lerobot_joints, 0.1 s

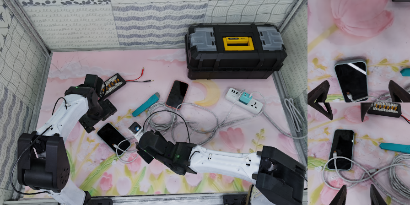R joints 65 98 58 -5 15 10, 228 91 110, 50 52 -69, 74 -68 3, 32. L joints -9 101 71 -56 1 -48, 329 251 74, 7 -4 -100, 63 -77 8, 88. Camera -18 42 921, 44 0 -90, -3 -100 -1
{"right_j1.pos": 64.5, "right_j2.pos": 98.3, "right_j3.pos": 58.4, "right_j4.pos": -4.8, "right_j5.pos": 14.9, "right_j6.pos": 10.0, "right_grip.pos": 37, "left_j1.pos": -9.2, "left_j2.pos": 100.5, "left_j3.pos": 71.0, "left_j4.pos": -55.6, "left_j5.pos": 0.5, "left_j6.pos": -47.6, "left_grip.pos": 100}

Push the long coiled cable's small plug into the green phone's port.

{"right_j1.pos": 68.0, "right_j2.pos": 109.3, "right_j3.pos": 73.6, "right_j4.pos": -14.9, "right_j5.pos": 10.9, "right_j6.pos": 10.1, "right_grip.pos": 29, "left_j1.pos": -7.0, "left_j2.pos": 105.1, "left_j3.pos": 76.4, "left_j4.pos": -66.8, "left_j5.pos": 5.4, "left_j6.pos": -50.8, "left_grip.pos": 100}
